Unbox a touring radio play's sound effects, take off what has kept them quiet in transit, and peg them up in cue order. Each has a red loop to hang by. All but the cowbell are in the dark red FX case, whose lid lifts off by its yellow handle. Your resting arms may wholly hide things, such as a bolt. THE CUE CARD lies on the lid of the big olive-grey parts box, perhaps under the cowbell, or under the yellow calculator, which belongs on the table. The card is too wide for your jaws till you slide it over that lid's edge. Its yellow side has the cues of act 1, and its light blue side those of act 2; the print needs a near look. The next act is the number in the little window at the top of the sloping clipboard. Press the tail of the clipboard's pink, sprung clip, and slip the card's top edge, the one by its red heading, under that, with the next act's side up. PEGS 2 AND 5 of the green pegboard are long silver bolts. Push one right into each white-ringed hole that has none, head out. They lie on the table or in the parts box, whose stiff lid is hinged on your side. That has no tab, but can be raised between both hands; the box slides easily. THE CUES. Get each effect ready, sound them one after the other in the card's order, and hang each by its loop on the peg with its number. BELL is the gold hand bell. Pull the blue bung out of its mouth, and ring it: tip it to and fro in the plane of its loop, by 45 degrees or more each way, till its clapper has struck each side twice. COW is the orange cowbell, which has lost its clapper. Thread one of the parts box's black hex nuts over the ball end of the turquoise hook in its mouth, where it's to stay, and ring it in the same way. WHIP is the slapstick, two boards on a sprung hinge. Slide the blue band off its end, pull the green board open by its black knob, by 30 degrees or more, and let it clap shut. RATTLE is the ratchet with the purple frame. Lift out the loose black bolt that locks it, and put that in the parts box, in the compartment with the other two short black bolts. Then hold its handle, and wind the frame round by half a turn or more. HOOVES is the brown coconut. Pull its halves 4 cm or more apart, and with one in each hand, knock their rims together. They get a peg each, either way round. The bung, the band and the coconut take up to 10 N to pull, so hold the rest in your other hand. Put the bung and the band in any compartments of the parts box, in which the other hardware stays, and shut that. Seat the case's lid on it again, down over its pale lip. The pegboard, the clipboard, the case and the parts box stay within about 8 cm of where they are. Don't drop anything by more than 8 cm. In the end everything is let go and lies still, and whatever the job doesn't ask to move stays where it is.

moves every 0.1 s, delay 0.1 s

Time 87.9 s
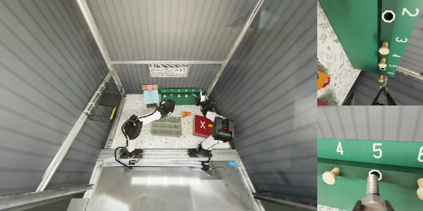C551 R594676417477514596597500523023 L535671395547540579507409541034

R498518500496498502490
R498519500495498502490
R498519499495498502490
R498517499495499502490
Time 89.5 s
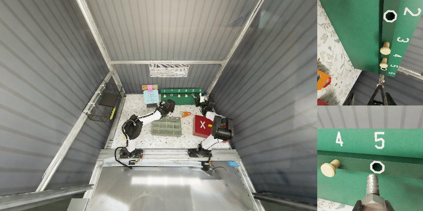C551 R594680417475517595597502525023 L535671394548540578508409542034

R500500504
R499500507
R499501509501500500490
R498497512
R499492513504500500490
R499486515506501500490
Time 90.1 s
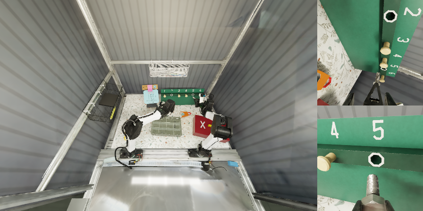C551 R594685417475521594597504525023 L535671394548540578508409542034

R499482514507501499490
R499479512507500499490
R498478510507500499490
R498478510507500499490
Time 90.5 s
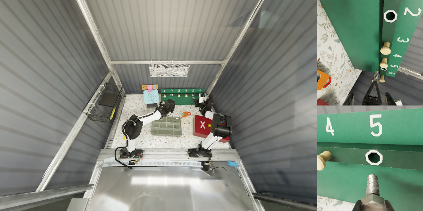C551 R594686418475521594597505525023 L535671394548540578508409542034

R498480509507500499490
R498480509507500499490
R498483507506500499490
R499489505504501499490
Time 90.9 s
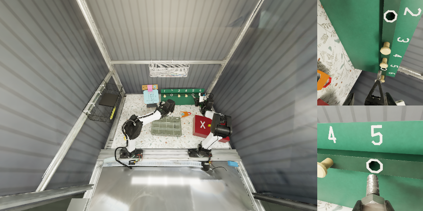C551 R594683420475518595597503525023 L535671394548540578508409542034

R500496502
hold
hold
hold
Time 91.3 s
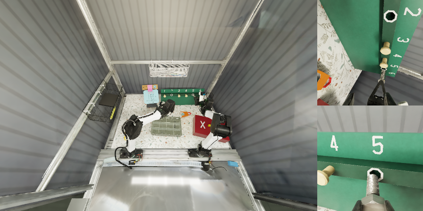C551 R594681421475515596597502525023 L535671394548540578508409542034

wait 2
R498502502499498500490
R497504504498497501490
R497504506499497500490
R496505505498497500490
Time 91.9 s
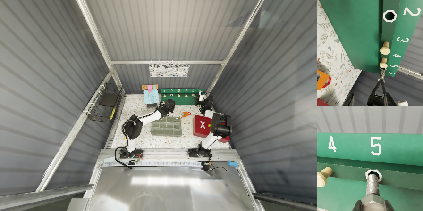C551 R594681422476515596597502524023 L535671395548540578507409542034

R497504502498497500490
R497503501
R499503500
R502504500
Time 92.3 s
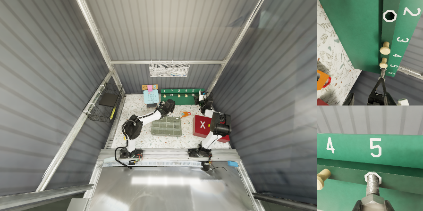C551 R594681424475515596597502525023 L535671395548540578507409542034

R504504500
R506503500
R504502499
R503502499
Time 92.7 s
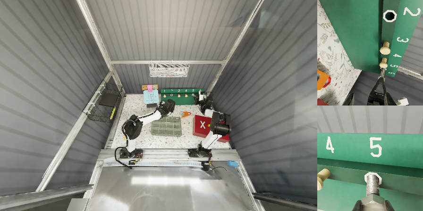C551 R594681424474516595596503526023 L535671395548540578507409542034

R501503501499501500490
R500503503499503499490
R499503504499507498490
R498503504499510498490
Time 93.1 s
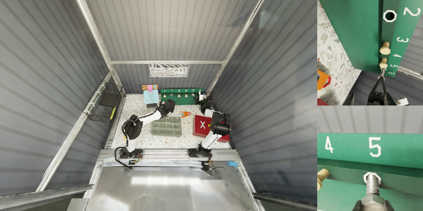C551 R594682425475516596597502525023 L535671395548540578507409542034

R499503503499509498490
R501503500499506499490
R501503499499503500490
R501503498
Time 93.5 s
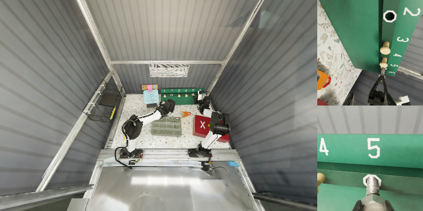C551 R594682426482516597598500518023 L535671395548540578507409542034

R501503497
R501503497
R501503497
R501503498
R501503498
R501503498
R501503498
